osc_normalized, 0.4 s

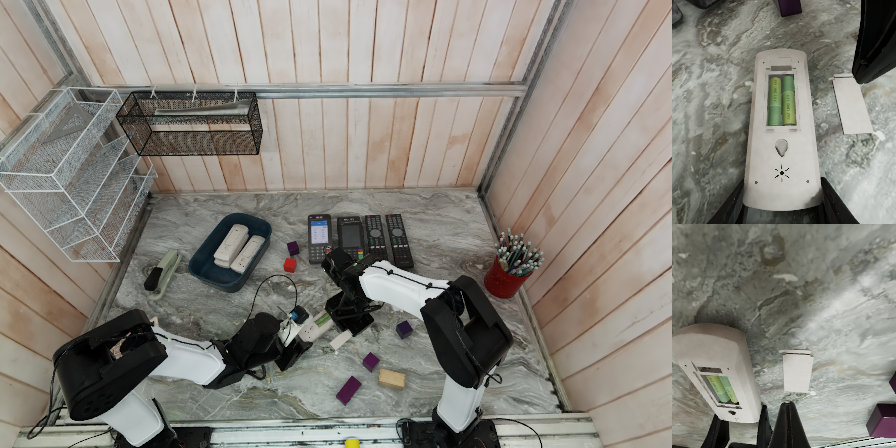R 235 -81 45, -7 23 -97, -78 -62 -9, 0. L 228 17 13, 48 -61 -63, -79 -61 0, 49. Camera -138 -68 891, 64 -1 -77, -2 -100 -1

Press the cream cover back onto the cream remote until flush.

[-0.013, -0.009, -0.076, -0.040, 0.052, -0.001, 1.00, 0.000, 0.000, 0.000, 0.000, 0.000, 0.000, 0.10]
